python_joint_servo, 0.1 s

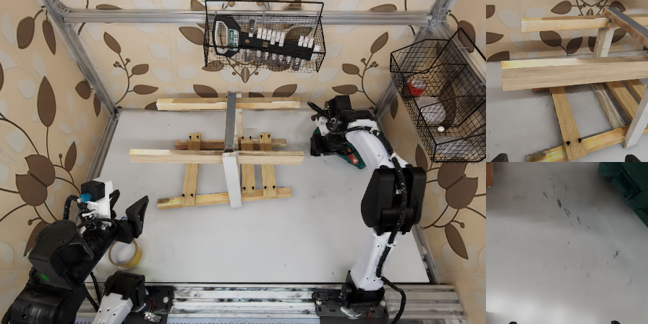R joints 4 115 100 -57 -5 -4, 451 -257 116, 28 12 -95, 17 -98 -7, 53. L joints -9 18 51 -51 4 -3, 170 260 315, 93 -25 -28, -24 -97 7, 68. Camera -98 -1 873, 55 1 -83, 2 -100 0
right.servo_j([0.072, 2.016, 1.738, -0.992, -0.086, -0.071])
right.gripper.move(0.053)
left.servo_j([-0.156, 0.309, 0.888, -0.884, 0.077, -0.053])
left.gripper.move(0.068)

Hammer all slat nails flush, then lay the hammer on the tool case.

right.servo_j([-0.074, 1.905, 1.513, -0.497, -0.216, -0.356])
right.gripper.move(0.052)
